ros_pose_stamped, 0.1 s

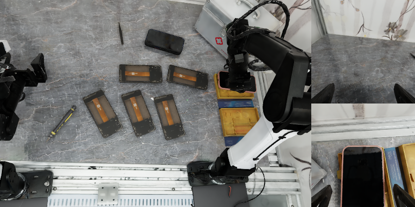R 325 -428 61, -7 -52 -85, -99 14 0, 93. L 366 294 98, 97 -7 -23, -5 -99 10, 94. Camera -8 10 707, 34 -17 -93, -6 -99 15
right_pose: {position: {x: 0.3248, y: -0.4280, z: 0.0607}, orientation: {x: 0.633, y: -0.725, z: 0.177, w: 0.206}}
right_gripper: {position: 0.0932}
left_pose: {position: {x: 0.3662, y: 0.2944, z: 0.0982}, orientation: {x: 0.786, y: 0.013, z: 0.616, w: 0.055}}
left_gripper: {position: 0.0936}

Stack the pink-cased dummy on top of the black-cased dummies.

right_pose: {position: {x: 0.3245, y: -0.4280, z: 0.0469}, orientation: {x: 0.635, y: -0.723, z: 0.179, w: 0.204}}
right_gripper: {position: 0.0936}
left_pose: {position: {x: 0.3663, y: 0.2943, z: 0.0985}, orientation: {x: 0.785, y: 0.012, z: 0.617, w: 0.055}}
